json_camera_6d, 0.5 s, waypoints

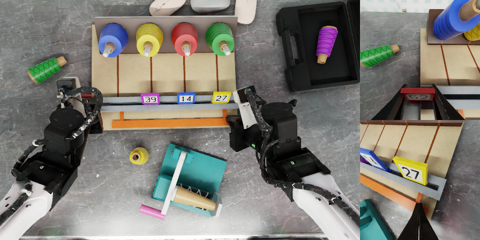R 133 0 695, -43 -37 82, 89 -34 31, 0. L -238 -50 670, -5 -69 72, 100 -2 4, 45. Camera 719, 3 -10 -99
{"right": {"position": [0.133, 0.000, 0.695], "rotation": [-0.163, -0.865, -0.475, 0.889, -0.337, 0.309], "gripper": 0.000}, "left": {"position": [-0.238, -0.050, 0.670], "rotation": [0.010, -0.722, -0.692, 0.999, -0.025, 0.040], "gripper": 0.045}}

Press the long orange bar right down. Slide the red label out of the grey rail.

{"right": {"position": [0.135, 0.004, 0.699], "rotation": [-0.167, -0.877, -0.450, 0.893, -0.328, 0.307], "gripper": 0.000}, "left": {"position": [-0.270, -0.050, 0.665], "rotation": [0.008, -0.719, -0.695, 0.987, -0.106, 0.121], "gripper": 0.000}}
